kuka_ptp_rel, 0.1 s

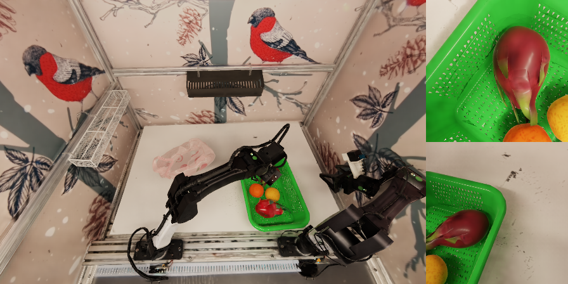R joints -62 71 70 -86 -58 -81, 215 -398 269, 74 40 -54, 42 -90 -10, 92. L joints -63 121 119 -54 -13 -8, 277 -157 207, 44 -36 -82, -75 -66 -11, 93. Camera -110 65 880, 63 0 -78, -2 -100 -2

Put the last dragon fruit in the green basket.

R: GRIP(93.2)
L: PTP_REL {A1 -0.05, A2 -0.05, A3 -0.09, A4 0.05, A5 -0.04, A6 0.01}
L: GRIP(94.4)
